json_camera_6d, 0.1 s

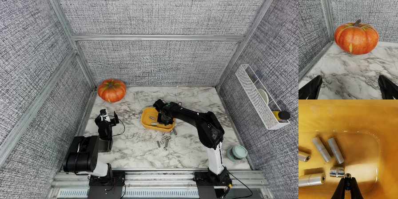R 109 165 935, 1 43 90, 98 15 -9, 10. L -287 102 879, -23 -63 74, 97 -18 15, 92. Camera 872, 0 -63 -78
{"right": {"position": [0.109, 0.165, 0.935], "rotation": [0.173, -0.888, 0.426, 0.985, 0.149, -0.088], "gripper": 0.010}, "left": {"position": [-0.287, 0.102, 0.879], "rotation": [-0.035, -0.756, -0.654, 0.972, -0.178, 0.153], "gripper": 0.092}}

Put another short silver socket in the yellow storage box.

{"right": {"position": [0.117, 0.176, 0.956], "rotation": [0.190, -0.884, 0.427, 0.981, 0.150, -0.125], "gripper": 0.000}, "left": {"position": [-0.287, 0.102, 0.879], "rotation": [-0.035, -0.755, -0.654, 0.972, -0.178, 0.154], "gripper": 0.092}}
